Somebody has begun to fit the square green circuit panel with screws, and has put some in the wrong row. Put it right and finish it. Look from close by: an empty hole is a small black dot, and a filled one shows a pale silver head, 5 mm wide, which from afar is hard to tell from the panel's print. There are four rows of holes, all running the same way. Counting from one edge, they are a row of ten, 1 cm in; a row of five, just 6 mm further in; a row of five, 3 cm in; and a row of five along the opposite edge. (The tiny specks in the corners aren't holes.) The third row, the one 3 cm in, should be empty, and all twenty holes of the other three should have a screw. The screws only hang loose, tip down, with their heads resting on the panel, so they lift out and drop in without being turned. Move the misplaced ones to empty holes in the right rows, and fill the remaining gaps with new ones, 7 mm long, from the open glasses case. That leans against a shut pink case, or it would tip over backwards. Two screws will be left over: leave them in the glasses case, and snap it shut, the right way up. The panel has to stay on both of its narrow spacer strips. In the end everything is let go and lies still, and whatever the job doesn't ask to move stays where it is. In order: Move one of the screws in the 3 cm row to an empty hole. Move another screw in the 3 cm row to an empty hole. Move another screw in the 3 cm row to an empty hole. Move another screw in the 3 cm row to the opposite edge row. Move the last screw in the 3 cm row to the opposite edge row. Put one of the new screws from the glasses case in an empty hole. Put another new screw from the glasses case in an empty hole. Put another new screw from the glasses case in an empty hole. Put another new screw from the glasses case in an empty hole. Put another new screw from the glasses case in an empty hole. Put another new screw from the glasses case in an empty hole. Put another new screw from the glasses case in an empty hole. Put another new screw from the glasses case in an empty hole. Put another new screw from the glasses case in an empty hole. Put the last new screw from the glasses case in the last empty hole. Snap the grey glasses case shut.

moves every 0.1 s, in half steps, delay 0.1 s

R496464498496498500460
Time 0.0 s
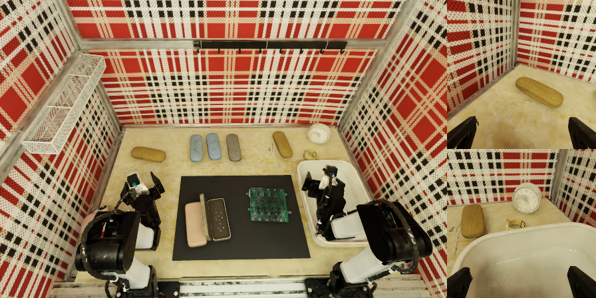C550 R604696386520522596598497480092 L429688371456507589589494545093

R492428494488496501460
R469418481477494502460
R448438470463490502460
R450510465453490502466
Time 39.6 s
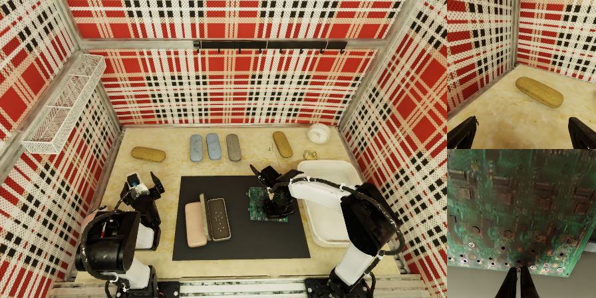C550 R557716349501600499599500511003 L429688371456507589589494545093

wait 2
R500504500498508499500
R499508502498518499500
R499508502498516499500
R498504504500512500500
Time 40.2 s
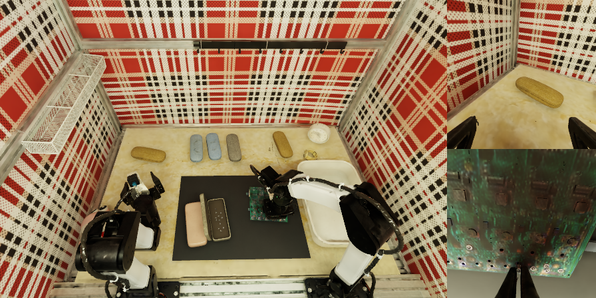C550 R557718349501600497600499506003 L429688371456507589589494545093

R498500504502506501500
R498500504
hold
hold
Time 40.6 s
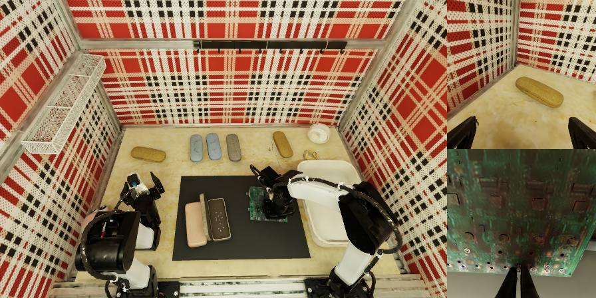C550 R557718349501600497600499504003 L429688371456507589589494545093

hold
hold
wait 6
R496500505501492503500
R495498506503484504500
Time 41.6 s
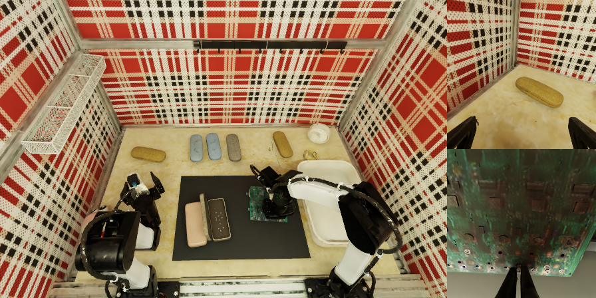C550 R557718349501600498600499503003 L429688371456507589589494545093

R495498506501486503500
R499498502500490500500
R499498502500494500500
hold
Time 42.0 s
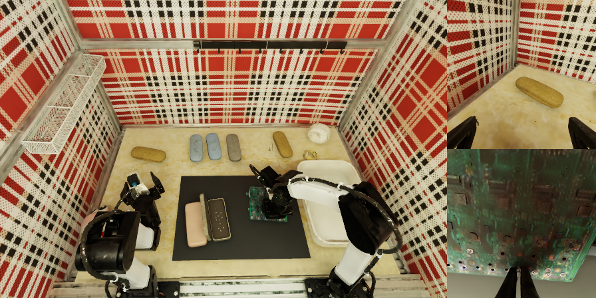C550 R557718349500600499600500507003 L429688371456507589589494545093

hold
R499500502
R499502502
R500502500500498500506
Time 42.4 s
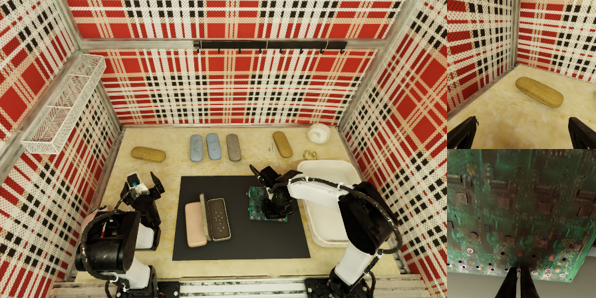C550 R557718349500600499600500509003 L429688371456507589589494545093

R500502500500498500506
R500502500500498500505
R502502496
R504502495
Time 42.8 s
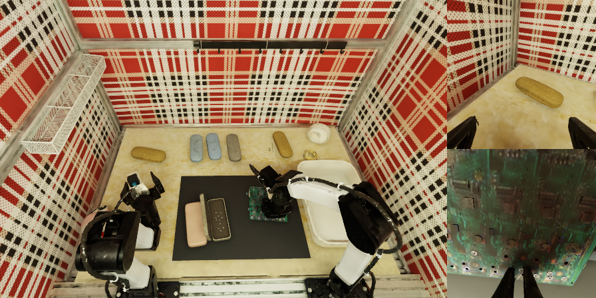C550 R556718350499600500600501509008 L429688371456507589589494545093

R505502494
R500480500503500504500
R495458506511500510500
R493452510513500511500
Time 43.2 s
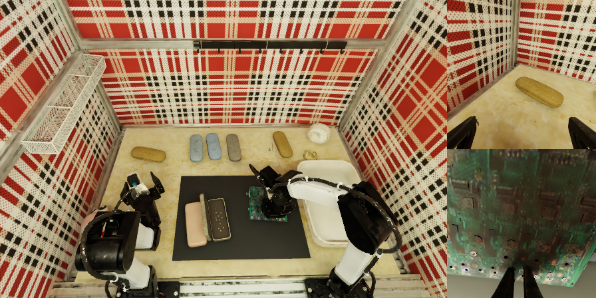C550 R556718350499600500600501510008 L429688371456507589589494545093

R493446510514502511500
R487462509506502505500
R480474510500502500500
R469484514495502497500
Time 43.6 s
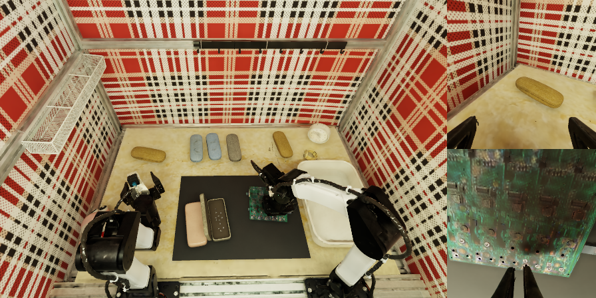C550 R555712352496600504599503510008 L429688371456507589589494545093

R463494513492502494500
R474500503492504494500
R481502498492504494500
R486502498494504495500
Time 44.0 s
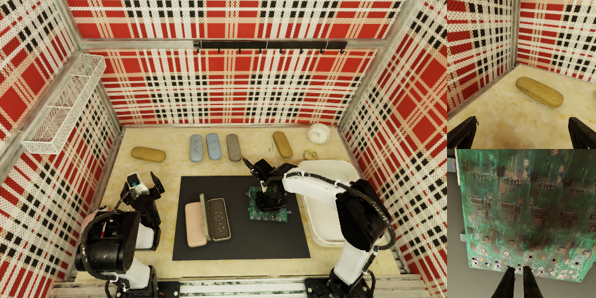C550 R549713354498600501599501511008 L429688371456507589589494545093

R481502502493504497500
R481502502495504497500
R485504499
R488506497
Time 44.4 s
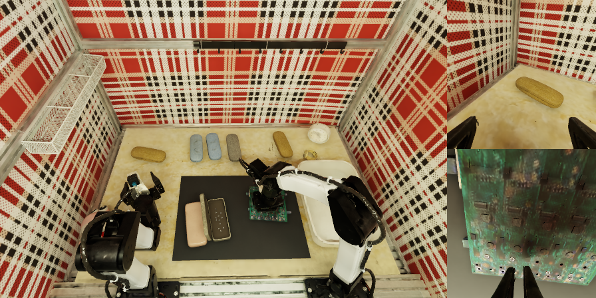C550 R548714355500600499599500511008 L429688371456507589589494545093

R489508495
R490508497
R490506497
R492504498
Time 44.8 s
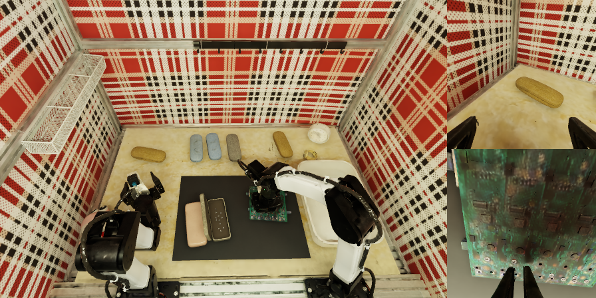C550 R547716354501600498599499510008 L429688371456507589589494545093

R495502497
R495502497
R495502497
R495502496
R495500496
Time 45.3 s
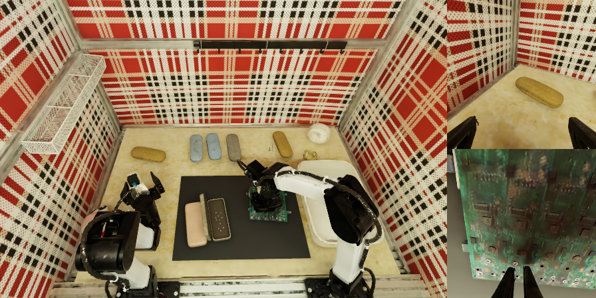C550 R547716354501600498600499510008 L429688371456507589589494545093

R497500496
hold
hold
hold
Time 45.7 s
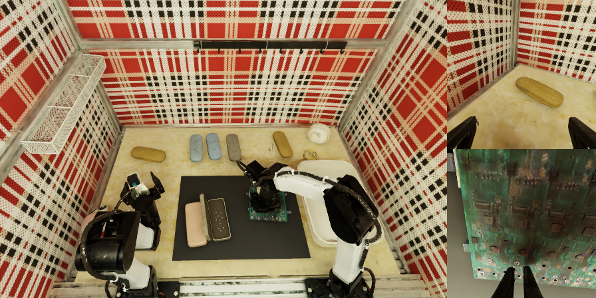C550 R546716354501600498600499509008 L429688371456507589589494545093

R496506500
R494510499
R493514501502500501500
R495514497
R500514496500500500500
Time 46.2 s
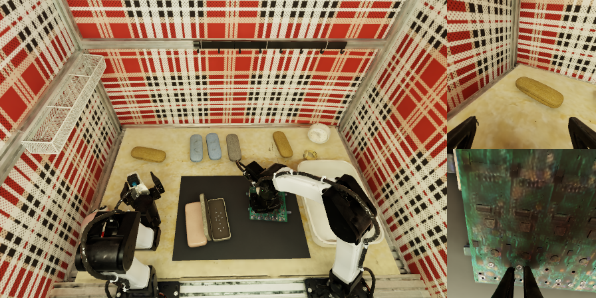C550 R546717354501600498600499509008 L429688371456507589589494545093

R502508496
R503506499
R503504499
R503504499
R504504497
R504504497
R504502497
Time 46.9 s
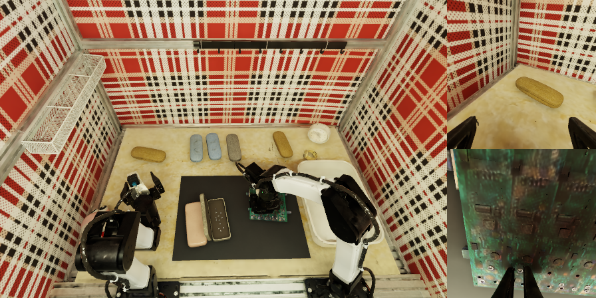C550 R546718354501600499600500509008 L429688371456507589589494545093

R501502498
hold
R501502498498500499495
R501502498498500499495
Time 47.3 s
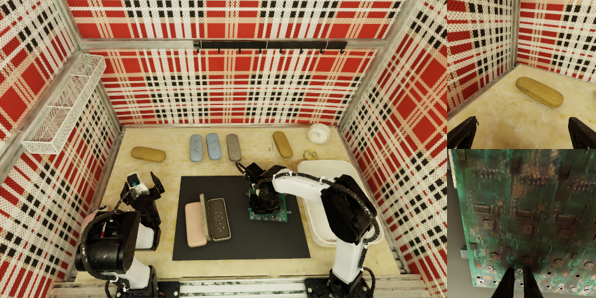C550 R546718354501600498600500509004 L429688371456507589589494545093

hold
hold
hold
R499500502500500500507
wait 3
R499480502503500504500
R499462502506500505500
R500452500507500508500
R500442500509500509500
R500432527506508505500
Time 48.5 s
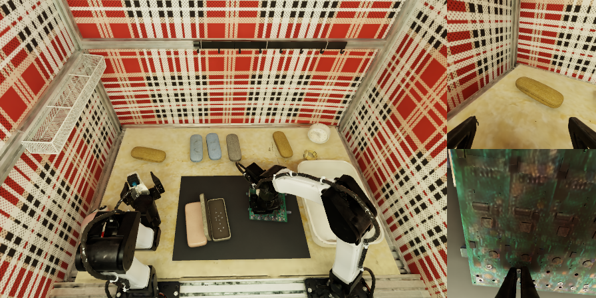C550 R546718354500600498600500509004 L429688371456507589589494545093

R503426555504516502500
R499438553504516502500
R511462561498518499500
R520482556492516494500
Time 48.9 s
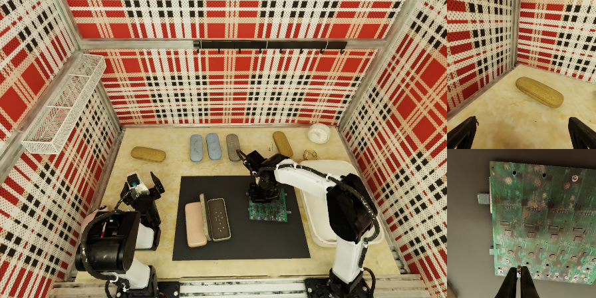C550 R543709361497600502600503504004 L429688371456507589589494545093

R516484554492514494500
R513484560497510496500
R514482549
R511484550
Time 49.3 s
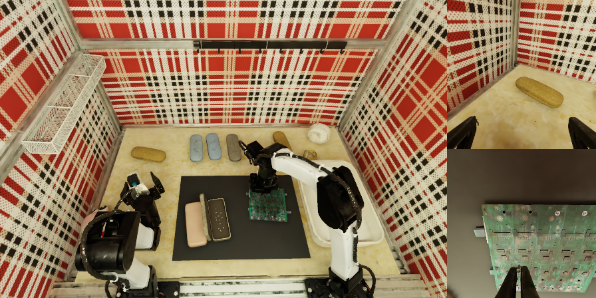C550 R544710371500600498600500497004 L429688371456507589589494545093

R513486537
R513494528
R512498521
R510500520
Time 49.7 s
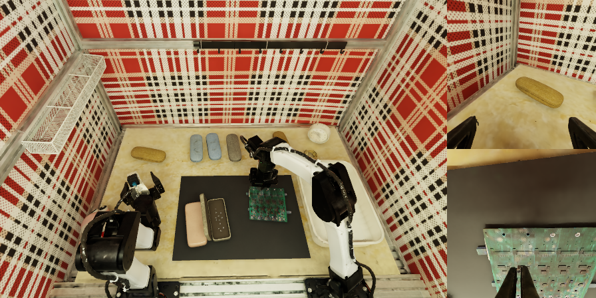C550 R545711377500600497600500495004 L429688371456507589589494545093

R508494520
R507494517
R505494518
R507498519
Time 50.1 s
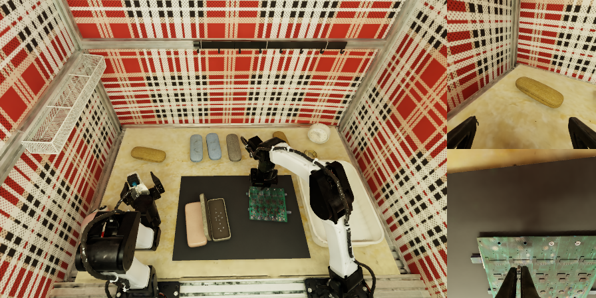C550 R546713378501600496600499496004 L429688371456507589589494545093

R507502517
R508504515
R507502512
R507500508
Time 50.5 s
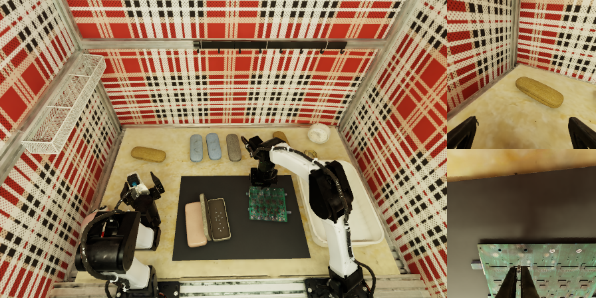C550 R546714379500600497600500496004 L429688371456507589589494545093

R508498506
R509496504
R509494504
R509494504
R509494504
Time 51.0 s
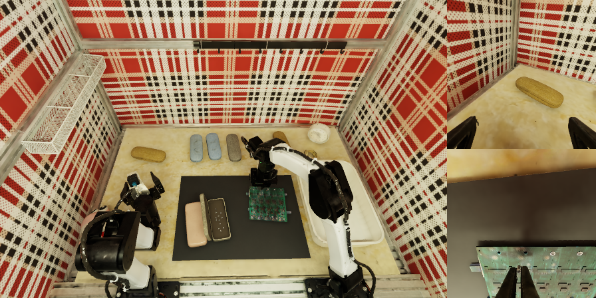C550 R546715379500600497600500496004 L429688371456507589589494545093

R505494503
R503492504
R500490504
R500490504
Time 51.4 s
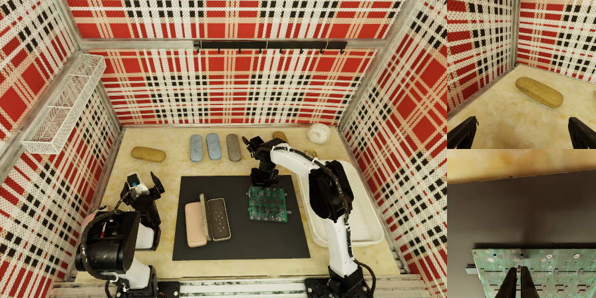C550 R547715380500600497600499496004 L429688371456507589589494545093

R498490504
R498490504
R498490504
R498490504
R498490504
R498492504
R498492504
R498492504
R499492502
R499494502
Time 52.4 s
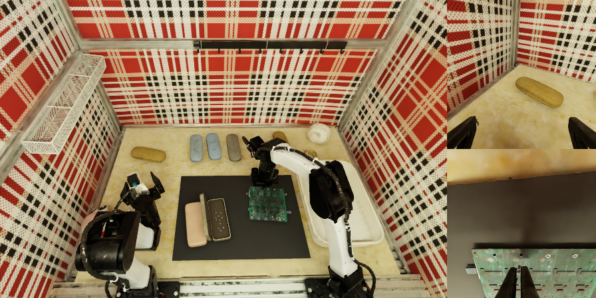C550 R547714380501600498600499496004 L429688371456507589589494545093

R497496501
hold
hold
hold
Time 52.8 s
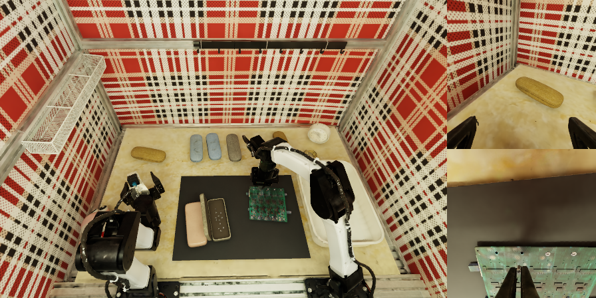C550 R547714380500600499600500496004 L429688371456507589589494545093

hold
R502508501
R505512504
R505518504
R505520503
R506522501
R507522499
R509522495
R508522493495498497500
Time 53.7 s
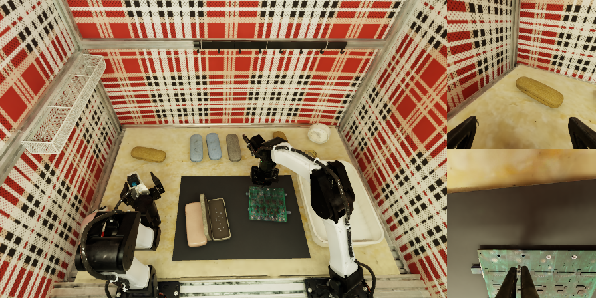C550 R547714381499600500600501496004 L429688371456507589589494545093

R508522493495498497500
R508522493495498497500
R508522493495500497500
R505518494
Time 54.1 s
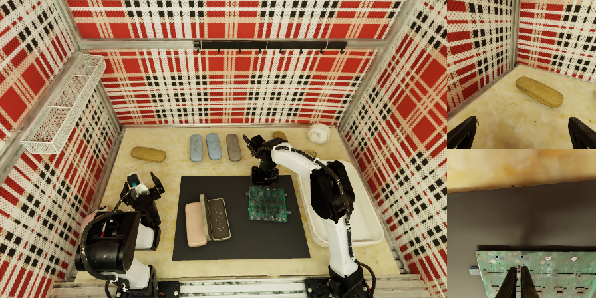C550 R547714381500600499600500496004 L429688371456507589589494545093

R503514495
R502512496
R502512496
R501510498
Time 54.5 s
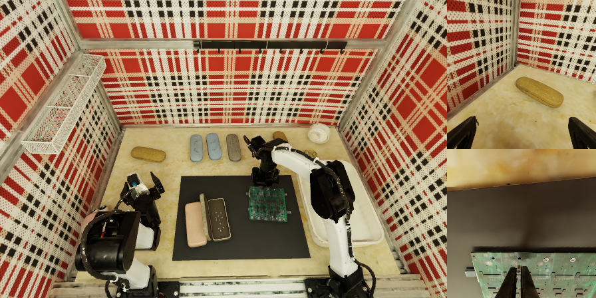C550 R548715381500600499600500496004 L429688371456507589589494545093

R501506498
hold
hold
hold
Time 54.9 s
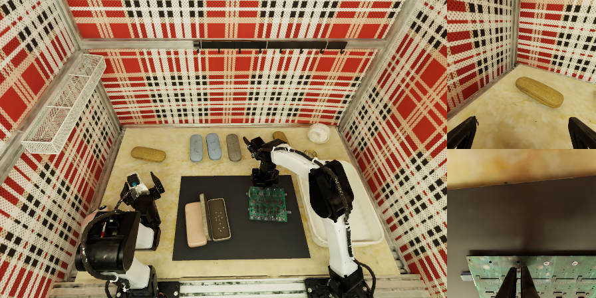C550 R548716380501600498600499496004 L429688371456507589589494545093

R497502501500514500500
R496508503500530500500
R496508503500528500500
R496506503500520500500
R496502503500512500500
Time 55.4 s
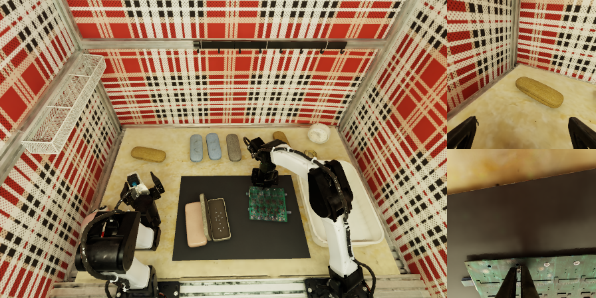C550 R548717381501600497599499487004 L429688371456507589589494545093

R497502501500508500500
R496502503500506500500
R496502503
R496502503
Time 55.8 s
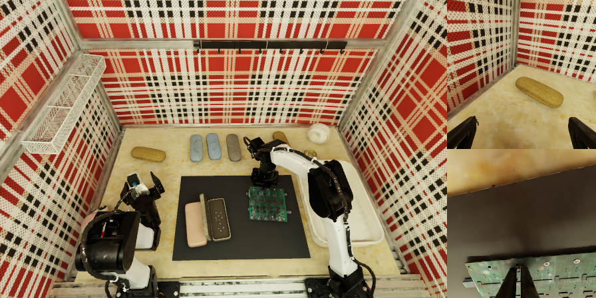C550 R548717381501600497599499485004 L429688371456507589589494545093

R496502503
hold
hold
hold
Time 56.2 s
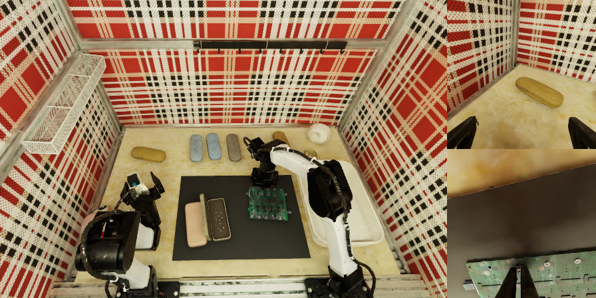C550 R548718381501600497599499483004 L429688371456507589589494545093

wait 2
R499472506507500503500
R499446511513500506500
R498438513514500507500
R498430514518500509500
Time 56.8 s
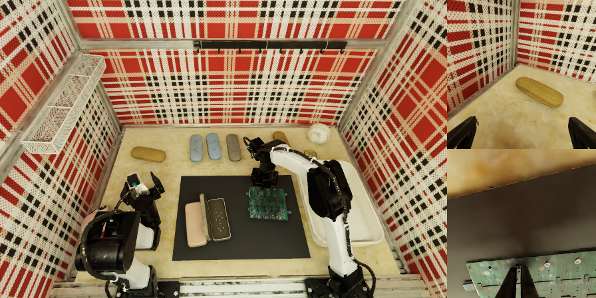C550 R548717381501600497599499483004 L429688371456507589589494545093

R486434506516500508500
R477444498514500507500
R477452493511500505500
R486460493505490503500
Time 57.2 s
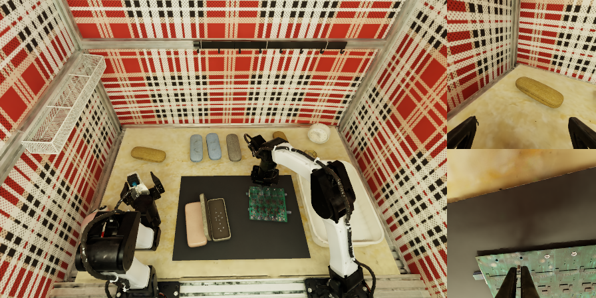C550 R547714381499600500598501482004 L429688371456507589589494545093

R495462493500480500500
R504466497498478499500
R511478492495476497500
R515492487492480494500
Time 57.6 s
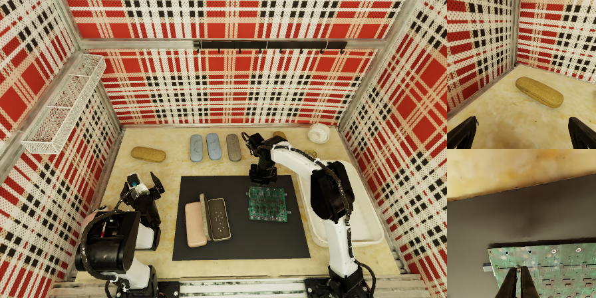C550 R545711382498600501599502490004 L429688371456507589589494545093

R513502486494484495500
R511506492495490497500
R512504494496492498500
R509502495
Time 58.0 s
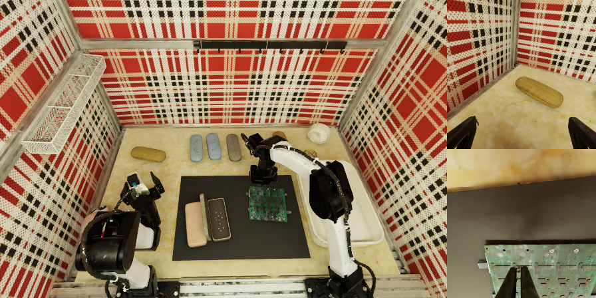C550 R545712381500600499600500495004 L429688371456507589589494545093

R509502495
R509500495
R507496495
R507496495
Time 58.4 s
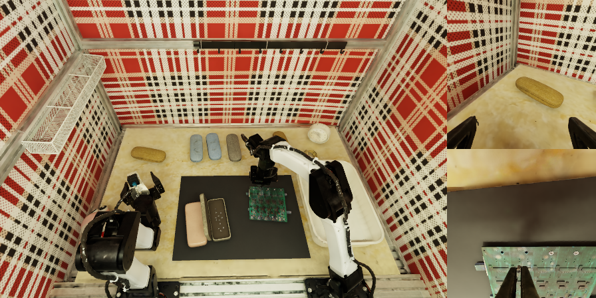C550 R546713381500600498600500496004 L429688371456507589589494545093

R507496495
R507496495
R507496495
R505496494
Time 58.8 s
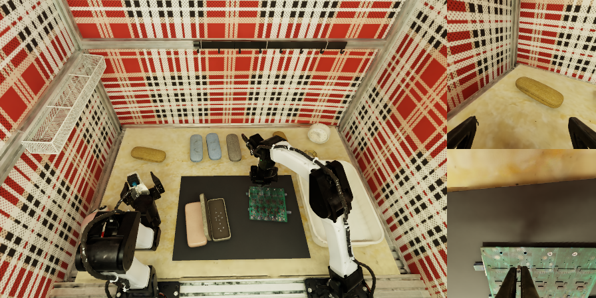C550 R546713381500600498600500497004 L429688371456507589589494545093

R503494495
R500492496
R499492497
R498492499
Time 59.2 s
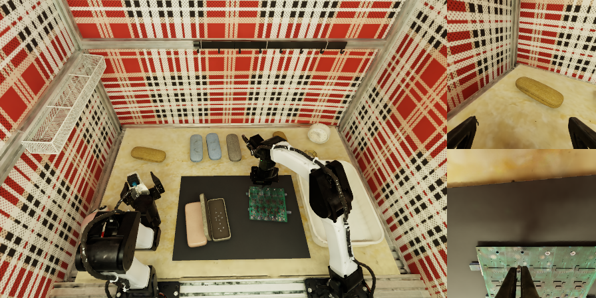C550 R547713380501600497600499497004 L429688371456507589589494545093

R497492501
R497492501
R497492501
R497492501
R497492501
R497494501
hold
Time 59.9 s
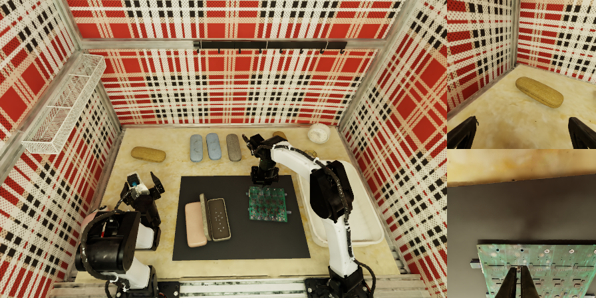C550 R547712380501600498600499497004 L429688371456507589589494545093

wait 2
R501508503
R501512503
R504518502
R504524502
R502522505
